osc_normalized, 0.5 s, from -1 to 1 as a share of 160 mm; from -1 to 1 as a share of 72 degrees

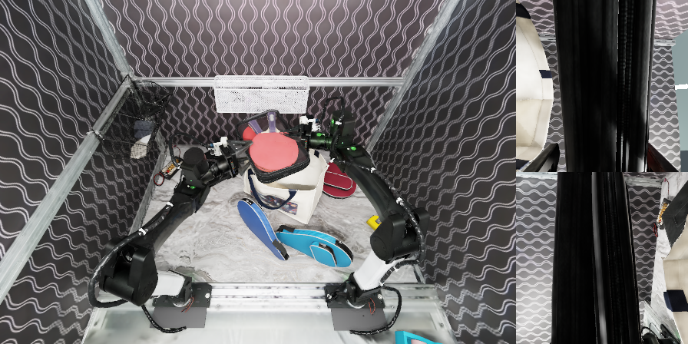R 417 -48 384, 26 96 -11, 0 -11 -99, 33. L 365 66 369, 50 -86 8, 1 10 99, 67. Camera -123 38 883, 62 0 -79, 0 -100 0

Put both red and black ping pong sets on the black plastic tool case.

[0.005, 0.001, -0.004, -0.002, -0.003, 0.000, 1.00, 0.007, -0.009, 0.000, -0.002, 0.001, 0.001, 1.00]
